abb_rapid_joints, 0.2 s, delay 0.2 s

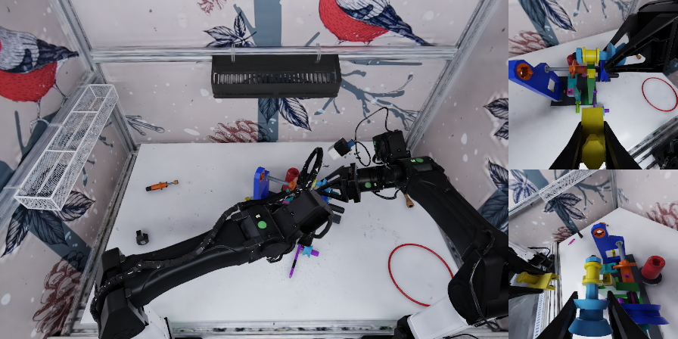R joints 9 89 79 -48 -57 -29, 330 -110 267, 14 88 -45, 86 -33 -38, 40. L joints -65 90 87 -47 -27 -31, 244 -37 267, 66 -31 -68, -41 -91 1, 26. Camera -126 71 876, 65 0 -76, -1 -100 0
T_ROB_R: MoveAbsJ [8.8,89.3,79.5,-47.5,-57.5,-28.5], vmax, fine, tool0;
T_ROB_R: g_MoveTo 39.5;
T_ROB_L: MoveAbsJ [-64.6,90.0,87.3,-47.2,-27.2,-30.6], vmax, fine, tool0;
T_ROB_L: g_MoveTo 25.7;

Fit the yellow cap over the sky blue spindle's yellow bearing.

T_ROB_R: MoveAbsJ [8.8,89.4,79.5,-48.6,-57.6,-28.5], vmax, fine, tool0;
T_ROB_R: g_MoveTo 34.6;
T_ROB_L: MoveAbsJ [-64.2,91.9,87.7,-46.0,-28.1,-30.4], vmax, fine, tool0;
T_ROB_L: g_MoveTo 20.7;
